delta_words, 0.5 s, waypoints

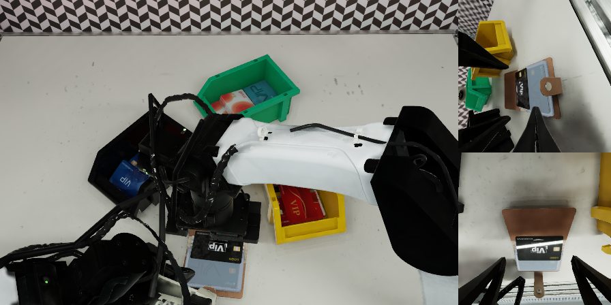R -25 662 312, 0 100 5, 99 0 -12, 93. L -70 677 249, 63 66 41, -18 64 -75, 0. Camera 715, 0 81 58, 100 0 0

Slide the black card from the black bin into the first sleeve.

R right 2 near 1 tipaway 0 open 1 L down 8 tipaway 0
